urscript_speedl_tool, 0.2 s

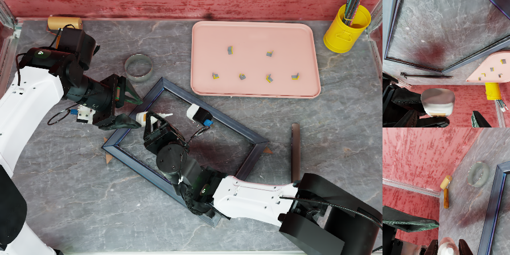R -76 683 321, -42 20 88, 42 91 -1, 17. L -116 674 329, 66 75 1, 0 -1 100, 54. Camera 836, 1 92 40, 100 -1 0

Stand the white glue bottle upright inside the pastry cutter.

speedl(in_tool([-0.008, -0.026, 0.122, -0.12, -0.07, -0.64]), a=5) # right
rq_move(246) # right
speedl(in_tool([0.122, 0.005, -0.115, -0.01, 0.00, 0.01]), a=5) # left
rq_move(99) # left
